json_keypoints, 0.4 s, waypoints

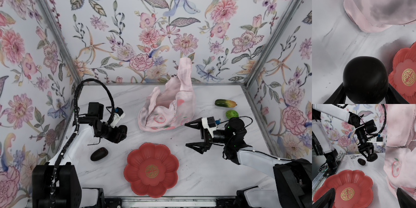R 236 -77 215, 7 100 0, 100 -7 -2, 94. L 289 232 121, 32 -43 -85, -52 -82 23, 56. Camera -135 59 868, 64 0 -77, 0 -100 0
{"right": {"points": [227.3, -196.9, 215.1, 179.5, -73.0, 216.2, 293.1, -81.4, 213.6]}, "left": {"points": [250.8, 283.9, 222.8, 269.1, 201.0, 129.9, 308.3, 263.4, 112.8]}}

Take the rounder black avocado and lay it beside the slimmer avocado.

{"right": {"points": [227.3, -196.8, 215.0, 179.2, -72.9, 216.2, 293.2, -81.4, 213.4]}, "left": {"points": [295.0, 291.8, 222.5, 296.3, 252.9, 103.9, 309.7, 320.4, 101.8]}}
